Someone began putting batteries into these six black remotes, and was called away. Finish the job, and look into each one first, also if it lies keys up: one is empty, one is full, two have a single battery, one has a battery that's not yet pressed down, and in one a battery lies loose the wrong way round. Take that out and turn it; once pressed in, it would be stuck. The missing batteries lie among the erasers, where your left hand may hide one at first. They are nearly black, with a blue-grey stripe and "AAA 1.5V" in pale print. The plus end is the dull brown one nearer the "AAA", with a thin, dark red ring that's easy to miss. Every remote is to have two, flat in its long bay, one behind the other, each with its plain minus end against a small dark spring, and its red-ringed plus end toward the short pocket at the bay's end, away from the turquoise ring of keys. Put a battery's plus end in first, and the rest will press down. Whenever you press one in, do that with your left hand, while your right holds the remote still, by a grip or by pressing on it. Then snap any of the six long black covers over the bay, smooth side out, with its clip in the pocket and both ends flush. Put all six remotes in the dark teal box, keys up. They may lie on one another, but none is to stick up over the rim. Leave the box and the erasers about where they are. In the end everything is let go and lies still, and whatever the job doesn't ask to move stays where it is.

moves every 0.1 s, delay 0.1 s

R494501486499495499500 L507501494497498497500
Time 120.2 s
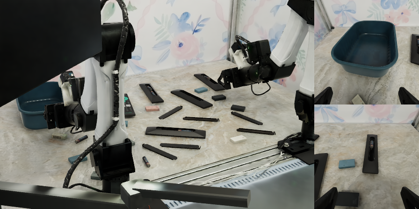C524 R567642631463541584591495542090 L434645551447536577583505555090

R489501472498490498500 L513502488494496493500
R485501460498486497500 L516502484493495491500
R481499456498482497500 L516506482492494490500
R480500457498482497500 L513516480489493490500
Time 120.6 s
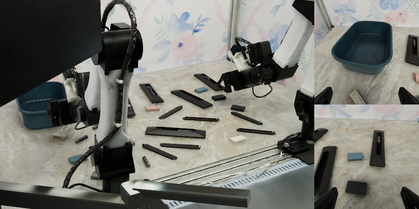C524 R564642621456543579586495551090 L439642549447539576582501557090

R482504456497482496500 L513519480487493490489
R482506454496481496500 L513515480488492490489
R483506454496482496500 L512510482490492491493
R483506454496482495488 L512506483491492491489
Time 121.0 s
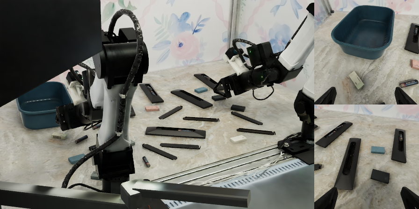C524 R559641610445545570577494564090 L444645544449550569580500559079

R483507453496482495488 L511505482491492491489
R485508454495482495494 L512505482491492491494
R486509454495483495492 L513505481490492491489
R486509454495483494492 L514505480489491490490
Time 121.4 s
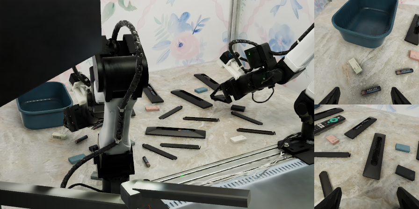C524 R553642596435549558564494577077 L449646540450560563577497563066

R486508454496483495495 L514504479489491490495
R487508455496483495492 L515504477489490490488
R487508456496483495492 L516505474489490490488
R488508456496484495500 L516505473488490490494
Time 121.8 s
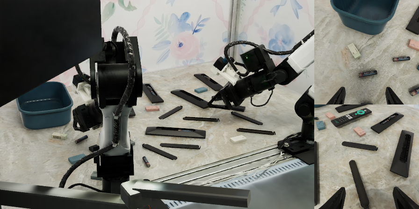C524 R547643580427554541546494589064 L456647535455571554573495568047

R487507456496484496500 L517504472488489489487
R485504457497484497500 L518503471487489489487
R484502460497485498500 L519503470487489489493
R483505462497487498500 L521505466485488487489
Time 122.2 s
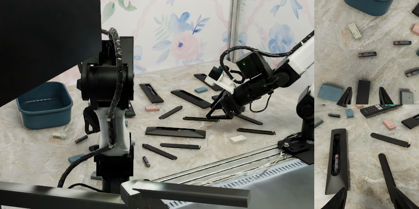C524 R544646567424559527529495595064 L462647530460580545568494573035

R481507463497488499500 L525507463483487486489
R483503474498492501500 L521506468486489488494
R485494488499497504500 L521507468486489488500
R487486499500501506500 L519507469486489488500
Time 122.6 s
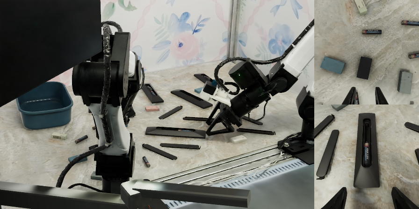C524 R541653555425565513514497599064 L470648523467589532561494579024

R488485503500501506500 L520506471487490488500
R489486503500501506500 L515503477489492491500
R490487503500501505500 L513504480491494493500
R490488502500501505500 L511504482492495495500
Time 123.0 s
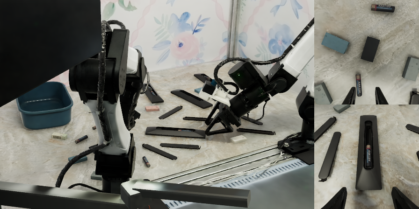C524 R540652555424564513514497599064 L476650518476595520553495585024

R492489502500501504500 L510504484493496495500
R495493501500501503500 L508504485494497496500
R498497500 L507504485494497497500
L507505485493498497500
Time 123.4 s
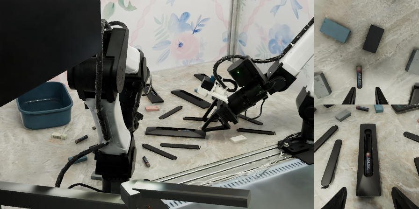C524 R538649555422562513515498599064 L479651516480596518551495586024

L506506484493498498500
L505506484492498498500
L503505485493498499500
L500504485493498500500
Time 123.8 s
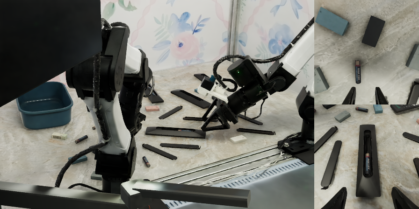C524 R538649555422561513516498599064 L481652515483597516549495587024

L499503487494499501500
L499503487495500501500
L498503487495500501500
L498502488495500501500
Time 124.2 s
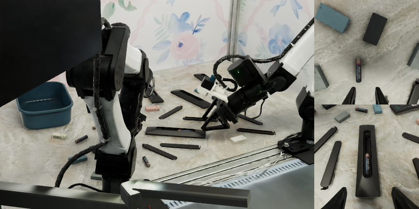C524 R538649556422561514516498599064 L481652514483597515548495587024

L498502489495500501500
L499501493497500501500
L499500496
hold
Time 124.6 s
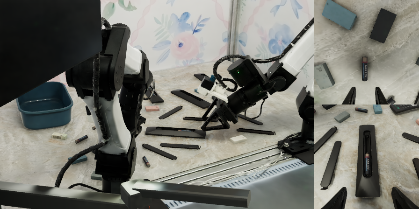C524 R538649556422561514516498599064 L481652512483598511548499587024

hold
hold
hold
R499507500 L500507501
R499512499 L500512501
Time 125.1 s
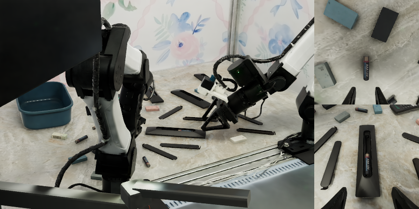C524 R538649556422561514516498599064 L481653511482598510548500587024

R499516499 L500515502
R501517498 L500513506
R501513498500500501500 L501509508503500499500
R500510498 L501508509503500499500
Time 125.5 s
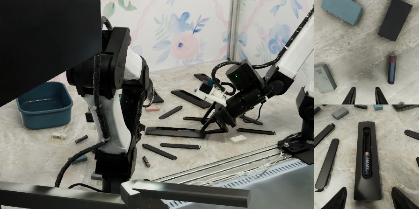C524 R537652556422561514516498599064 L481657510482598508548502587024

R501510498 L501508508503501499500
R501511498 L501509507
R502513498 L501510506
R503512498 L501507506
